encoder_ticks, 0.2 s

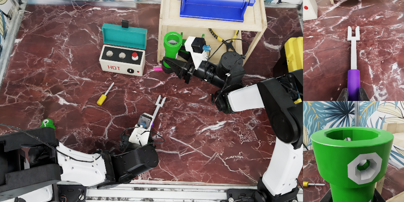R joints 21 113 45 71 -41 1, 401 -33 155, 47 88 0, 88 -47 0, 40. L joints -73 95 23 28 -43 -33, 198 34 30, 79 -31 -53, -37 -93 0, 16. Camera -49 19 822, 41 0 -91, 2 -100 1
2283,3337,2556,2850,1576,2055,40,1220,3125,2307,2365,1556,1676,16

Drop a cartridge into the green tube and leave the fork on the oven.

2279,3347,2552,2862,1569,2056,0,1223,3012,2340,2208,1565,1683,0
